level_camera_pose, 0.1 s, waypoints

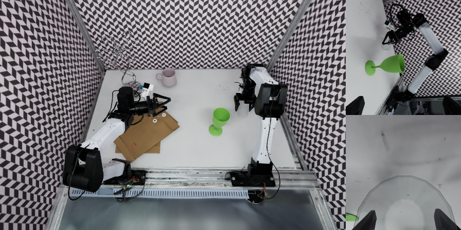R 382 851 570, -2 94 -33, 100 -1 -6, 69. L -46 655 472, 95 16 27, 23 -95 -21, 93. Camera 895, -2 85 53, 100 2 0
R596713393498594467600499494069 L488664368595516527523405479093

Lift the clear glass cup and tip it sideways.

R594713390496591460600501494056 L488664368595517527523405479093
